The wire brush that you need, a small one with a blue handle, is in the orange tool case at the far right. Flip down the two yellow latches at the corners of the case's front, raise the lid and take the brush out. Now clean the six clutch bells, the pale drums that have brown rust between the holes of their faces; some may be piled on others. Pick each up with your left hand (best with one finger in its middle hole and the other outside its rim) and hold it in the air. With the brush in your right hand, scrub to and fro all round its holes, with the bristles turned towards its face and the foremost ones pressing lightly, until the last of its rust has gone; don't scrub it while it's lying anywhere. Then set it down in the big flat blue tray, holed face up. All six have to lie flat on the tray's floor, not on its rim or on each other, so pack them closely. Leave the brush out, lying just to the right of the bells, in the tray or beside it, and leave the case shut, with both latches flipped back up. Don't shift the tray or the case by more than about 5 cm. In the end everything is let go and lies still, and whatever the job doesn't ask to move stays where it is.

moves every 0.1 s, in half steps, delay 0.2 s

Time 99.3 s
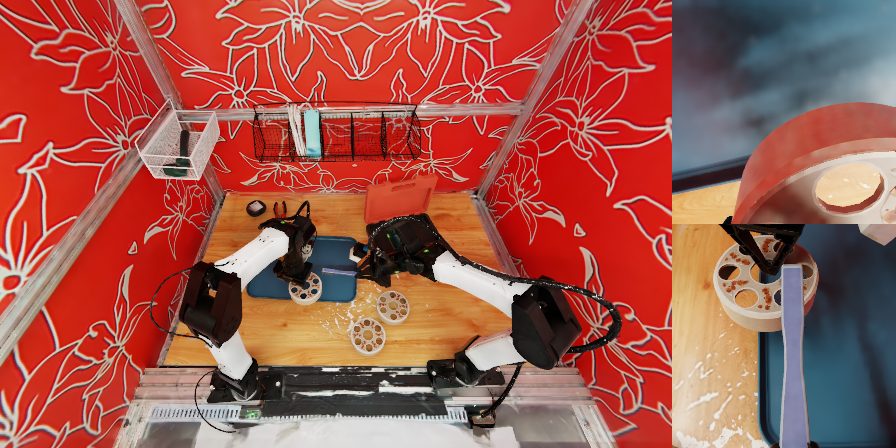C551 R512682346423563510513500599012 L464699349496600497592502460041

R467506480 L501476540508522494490
R473504486 L500478534508518494490
R478504489 L500478531508516494490
R479502491 L503476531508514494490
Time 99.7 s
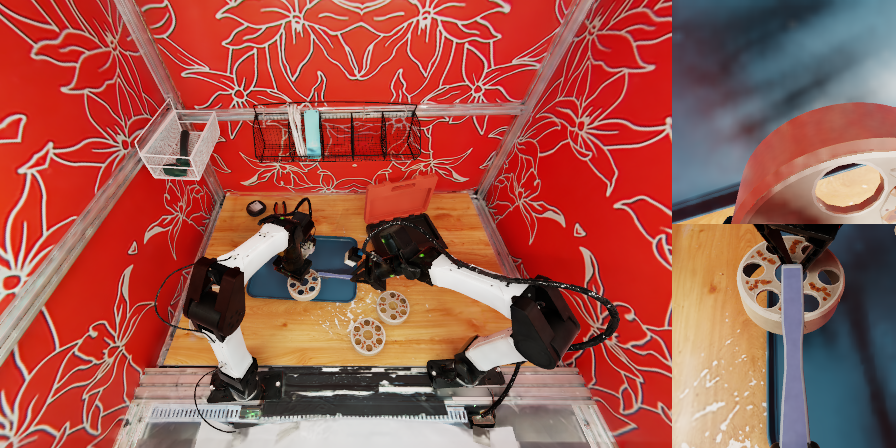C551 R508683344423563509512499599012 L463699352497600498587502452041

R479502491 L502476533508512494490
R480502489 L502476533508512494490
R482502490 L503476528508510494490
R487502494 L504476524507508495490
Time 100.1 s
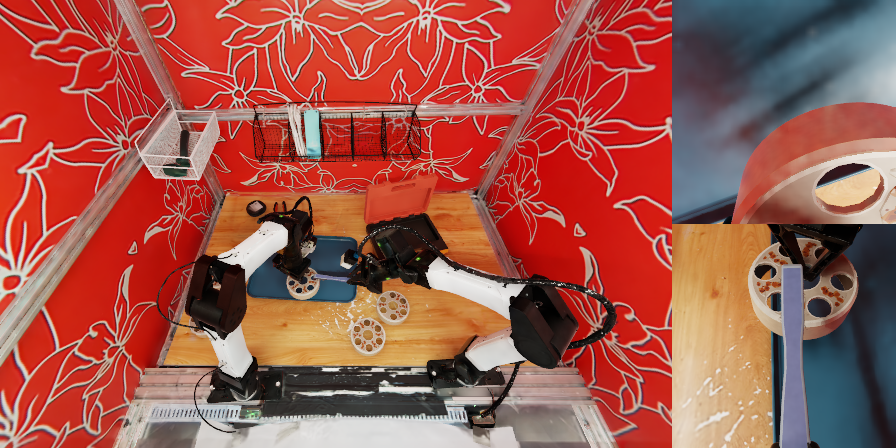C551 R505683342423563510512499599012 L463699354497600498585502447041

R493500496 L506476521508506494490
R494500498 L505476519508504494490
R494500495 L505476519508504494490
R494500495 L505476519507504495490
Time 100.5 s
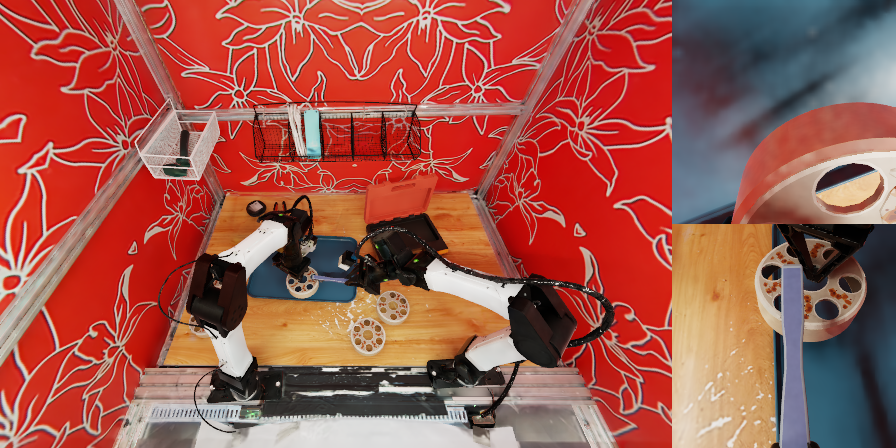C551 R504684342423563510513499599012 L463699355497600498583501445041

R495500496 L504478517507502495490
L505484509504502495490
L503494500
L503496497
